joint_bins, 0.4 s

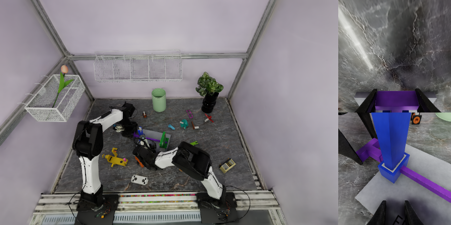R joints 63 120 63 13 33 29, 303 90 25, 77 28 -57, 34 -94 -1, 29. L joints -16 121 91 -60 8 -91, 380 173 34, -4 -15 -99, 97 -25 0, 50. Camera -117 -55 878, 63 -1 -77, -2 -100 0

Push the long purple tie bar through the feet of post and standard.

127 128 127 130 127 127 77 124 129 130 127 128 124 130
